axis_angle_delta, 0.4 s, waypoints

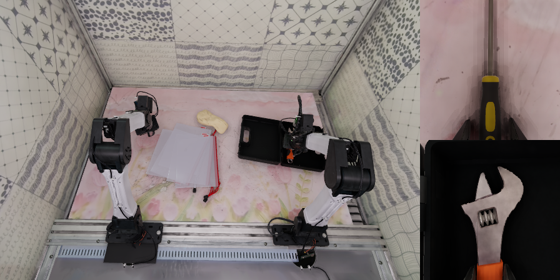R 391 -341 22, 48 -11 -87, -21 -98 0, 23. L 467 337 15, 44 21 -87, 42 -91 0, 36. Camera -154 46 889, 54 -1 -84, 1 -100 2

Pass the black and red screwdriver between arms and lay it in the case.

right position: 0.0 0.0 -0.1; gripper: 3.6
left position: -0.2 0.0 -0.2; rotation: -0.21 0.97 0.09 0.5; gripper: 0.0
